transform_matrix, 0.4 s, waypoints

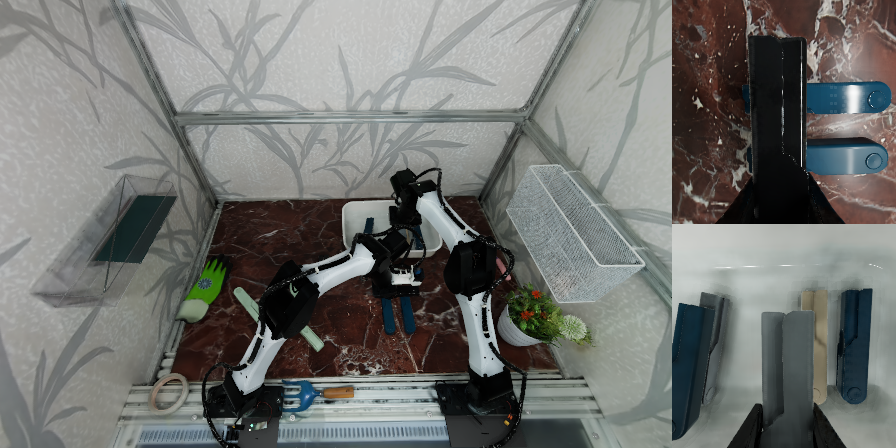R 516 -164 113, 32 0 -95, -1 -100 -1, 30. L 278 -100 75, -2 -33 -94, -100 0 2, 31. Camera -121 61 882, 64 0 -77, -1 -100 -1
right matrix: 0.946 -0.007 0.324 0.516 -0.008 -1.000 0.003 -0.164 0.324 -0.006 -0.946 0.113; gripper: 0.030
left matrix: 0.003 -1.000 -0.015 0.278 -0.943 0.002 -0.334 -0.100 0.334 0.015 -0.943 0.075; gripper: 0.031

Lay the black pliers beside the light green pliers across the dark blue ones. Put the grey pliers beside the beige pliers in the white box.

right matrix: 0.946 -0.007 0.323 0.516 -0.008 -1.000 0.003 -0.164 0.323 -0.005 -0.946 0.113; gripper: 0.027
left matrix: 0.013 -1.000 -0.013 0.278 -0.945 -0.008 -0.326 -0.104 0.326 0.016 -0.945 0.065; gripper: 0.028
